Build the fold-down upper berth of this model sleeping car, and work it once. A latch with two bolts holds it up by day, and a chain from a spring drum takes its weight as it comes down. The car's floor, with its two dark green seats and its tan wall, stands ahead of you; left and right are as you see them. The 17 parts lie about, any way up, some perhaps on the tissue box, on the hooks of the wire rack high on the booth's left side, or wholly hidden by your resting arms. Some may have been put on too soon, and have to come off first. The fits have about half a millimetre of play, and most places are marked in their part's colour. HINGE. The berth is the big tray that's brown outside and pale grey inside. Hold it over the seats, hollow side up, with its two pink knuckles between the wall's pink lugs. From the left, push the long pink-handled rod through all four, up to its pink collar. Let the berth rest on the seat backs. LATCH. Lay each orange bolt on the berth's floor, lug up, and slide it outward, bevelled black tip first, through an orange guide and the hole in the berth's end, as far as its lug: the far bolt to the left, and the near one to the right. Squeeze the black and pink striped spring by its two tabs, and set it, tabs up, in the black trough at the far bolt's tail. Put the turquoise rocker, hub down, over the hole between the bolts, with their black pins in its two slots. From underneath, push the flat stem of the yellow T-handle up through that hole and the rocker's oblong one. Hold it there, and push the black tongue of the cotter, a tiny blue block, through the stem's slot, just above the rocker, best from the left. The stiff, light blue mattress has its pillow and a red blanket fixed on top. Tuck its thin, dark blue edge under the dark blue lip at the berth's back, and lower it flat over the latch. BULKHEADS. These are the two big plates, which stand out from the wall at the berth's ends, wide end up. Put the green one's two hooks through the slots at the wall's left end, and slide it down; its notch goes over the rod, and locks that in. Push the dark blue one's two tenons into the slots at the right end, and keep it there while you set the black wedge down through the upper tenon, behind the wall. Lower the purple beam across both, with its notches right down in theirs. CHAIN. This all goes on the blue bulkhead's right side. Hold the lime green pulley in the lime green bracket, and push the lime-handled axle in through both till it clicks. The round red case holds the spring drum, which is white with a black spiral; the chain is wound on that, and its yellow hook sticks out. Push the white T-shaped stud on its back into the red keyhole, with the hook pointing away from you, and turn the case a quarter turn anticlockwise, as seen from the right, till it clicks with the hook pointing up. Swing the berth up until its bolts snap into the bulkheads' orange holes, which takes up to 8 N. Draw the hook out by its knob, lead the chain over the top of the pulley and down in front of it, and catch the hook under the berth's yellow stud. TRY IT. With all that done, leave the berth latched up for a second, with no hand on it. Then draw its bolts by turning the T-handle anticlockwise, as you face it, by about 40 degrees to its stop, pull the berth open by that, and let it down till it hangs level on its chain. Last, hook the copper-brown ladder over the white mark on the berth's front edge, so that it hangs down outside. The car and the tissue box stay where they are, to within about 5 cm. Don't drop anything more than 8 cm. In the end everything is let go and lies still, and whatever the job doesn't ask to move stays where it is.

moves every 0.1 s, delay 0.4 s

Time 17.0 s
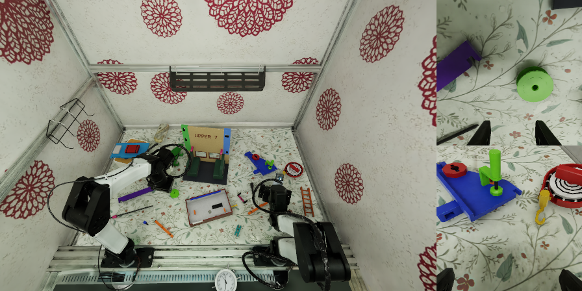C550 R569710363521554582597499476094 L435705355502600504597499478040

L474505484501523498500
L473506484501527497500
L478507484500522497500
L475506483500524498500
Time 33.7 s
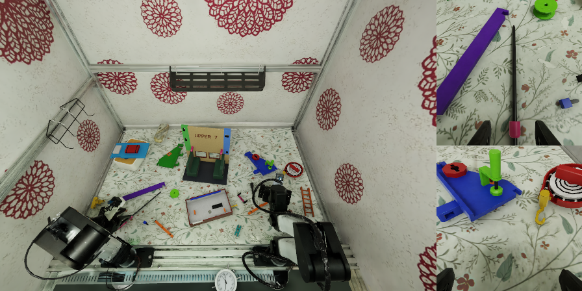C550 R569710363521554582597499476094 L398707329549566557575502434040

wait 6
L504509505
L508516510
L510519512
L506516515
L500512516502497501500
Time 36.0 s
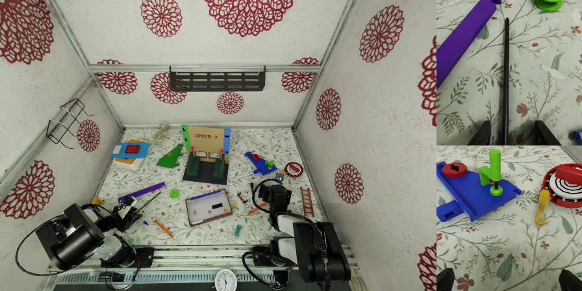C550 R569710363521554582597499476094 L405718334550566555575498434040

L499499503
L499499503
L499499502
L499499502
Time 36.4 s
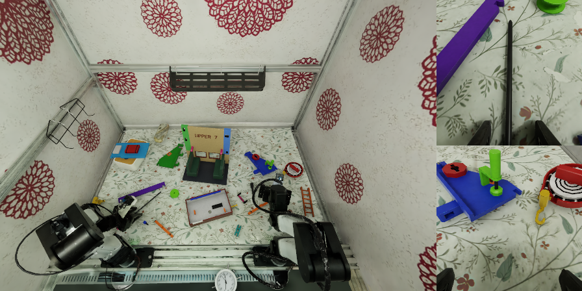C550 R569710363521554582597499476094 L405718335550566556575499434040

hold
hold
hold
L500499500500500500460
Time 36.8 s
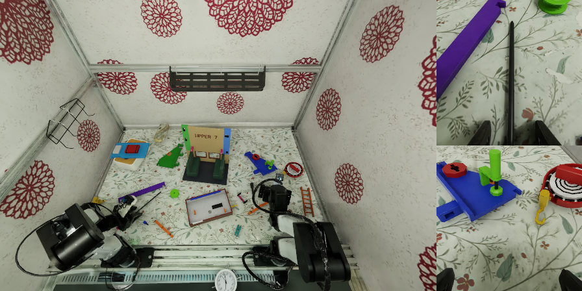C550 R569710363521554582597499476094 L405718336549566557575500434040

L500499500500500500460
L500499500500500500484
hold
hold
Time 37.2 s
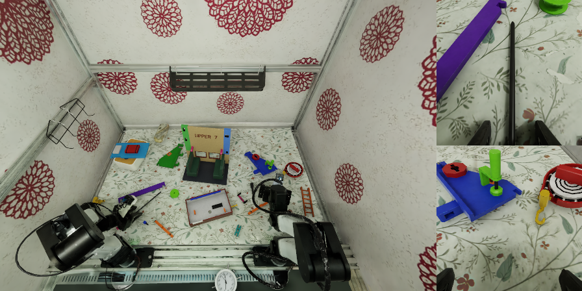C550 R569710363521554582597499476094 L405718336549566557575500434028

hold
hold
hold
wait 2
L499489500
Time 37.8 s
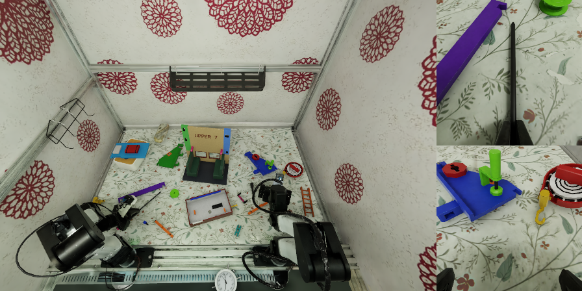C550 R569710363521554582597499476094 L405718336549565558575501434005

L499478500
L498468501
L499464500
L502477497498500498496
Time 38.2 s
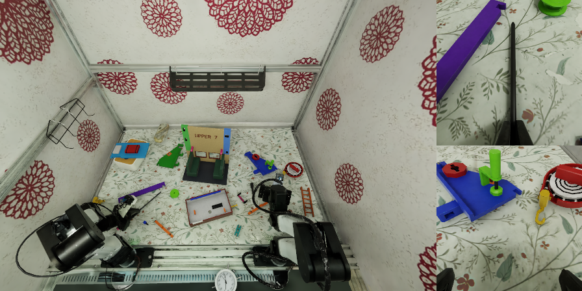C550 R569710363521554582597499476094 L405717336550565557575500434005

L505489496497500497496
L505498496497500497496
L502498499
hold
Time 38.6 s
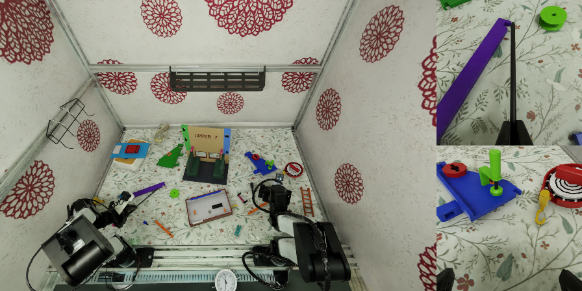C550 R569710363521554582597499476094 L404708337547565559575505434005

L498498501
L498498501
L498498502
L497498502
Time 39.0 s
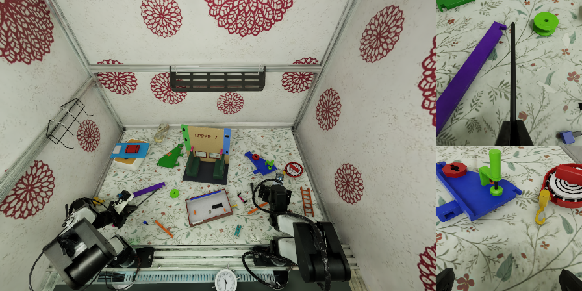C550 R569710363521554582597499476094 L405707336549566557575500434005

L498499501
hold
hold
hold
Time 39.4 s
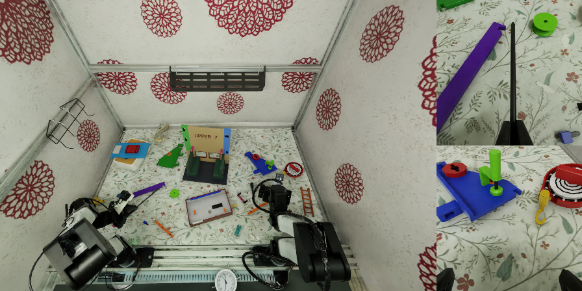C550 R569710363521554582597499476094 L405707336549566557575500434005

R484485492497497501460
R469469484495493503460
R455459478492490504462
R453467471486491503483
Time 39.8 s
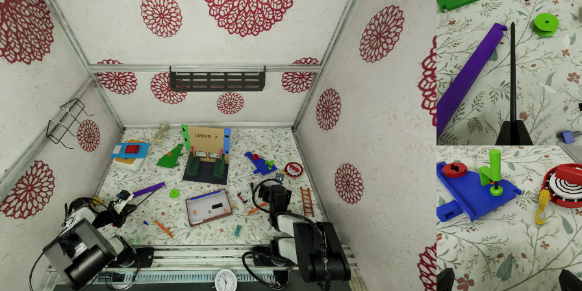C550 R569710363521554582597499476094 L405706336549566557575501434005

R460494465479494500491
R469511463477496497500
R476509467481499496500
R488504478488502497500
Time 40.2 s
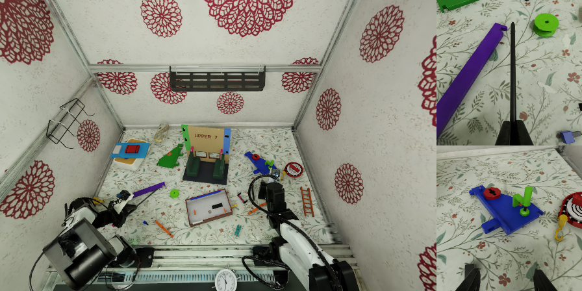C550 R556693363508548588599505488043 L405706336549566557575501434005

R486499482491501497500
R482498482492499496500
R471494480493496496500
R480494486495498497500
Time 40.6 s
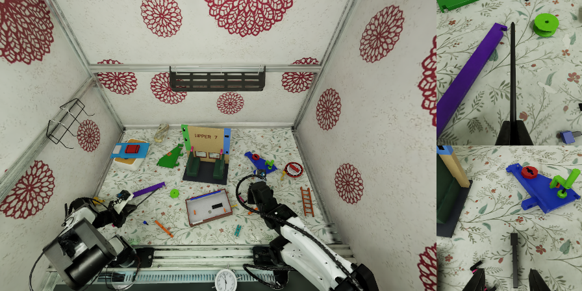C550 R540692354497562578600504501038 L405706336549566557575501434005

R482499487496499497500
R481504485496498495500
R473503483497495495500
R479499488499497497500
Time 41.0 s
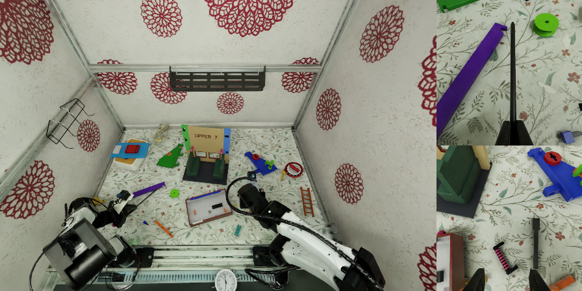C550 R530691348492569572600502509038 L405706336549566557575501434005

R487503495500499497500
R491506498501500497500
R491509500501499497500
R489507500502498498500
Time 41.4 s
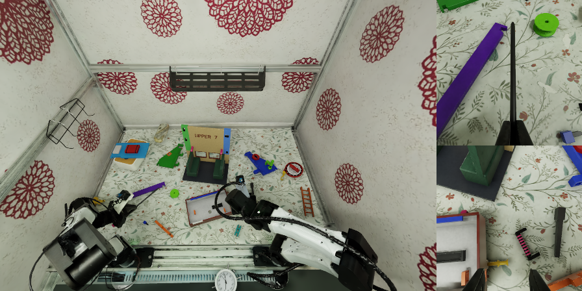C550 R521694342490574566598498518038 L405706336549566557575501434005

R491505502
R494505501502499499500
R496506501502499498500
R497506501
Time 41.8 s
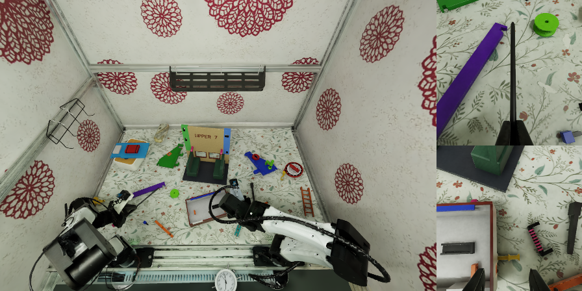C550 R517698340490576564598495521038 L405706336549566557575501434005

R497508500501499497500
R498508500501499497500
R500506500502499497500
R502504500
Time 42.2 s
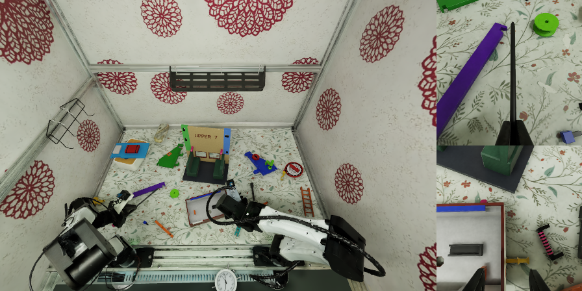C550 R514699340488576564597496524038 L405706336549566557575501434005

R503502500
R504502501
R504502501502501497500
R504502501501501497500
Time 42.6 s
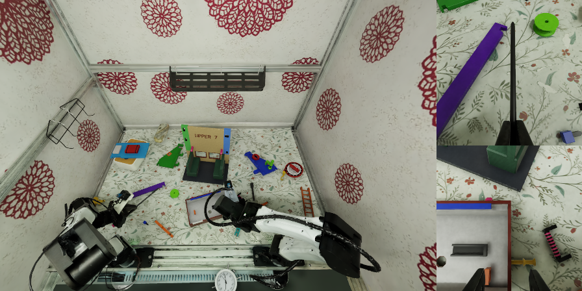C550 R512701340487576563597495525038 L405706336549566557575501434005

R504502501
R504501501
R503501500
R503501500
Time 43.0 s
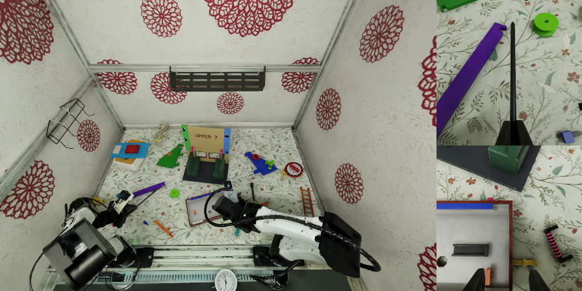C550 R512701340487576564597495526038 L405707336549566557575501434005

R502501499
R502501499
hold
hold
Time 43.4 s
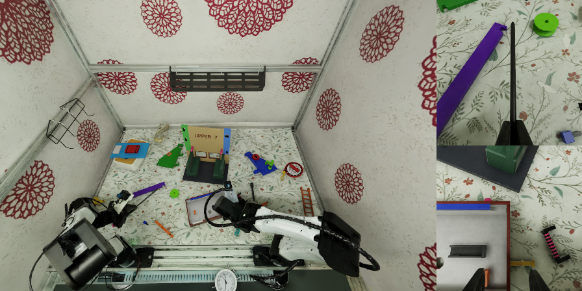C550 R513701340488575565597494525038 L405707336549566557575501434005

hold
hold
hold
hold
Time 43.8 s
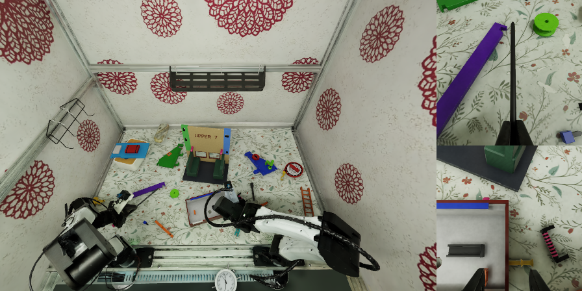C550 R513701340489575565597493525038 L405707336549566557575501434005

R498508507
R497514512500498500500
R495517514
R492514514500497502500
R487508513500497504500
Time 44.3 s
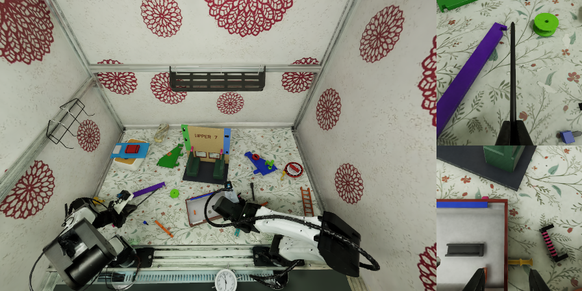C550 R513702340489576564597492525038 L405707336549566557575501434005

R487506511500497504500
R488505509500497504500
R489505508500497504500
R491505507500498504500
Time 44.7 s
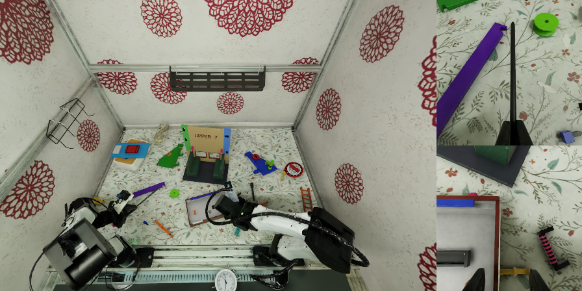C550 R515708343493577564596489525038 L405707336549566557575501434005

R492506507500498504500
R492506507500498504500
R492504506499498504500
R492501504499498504500
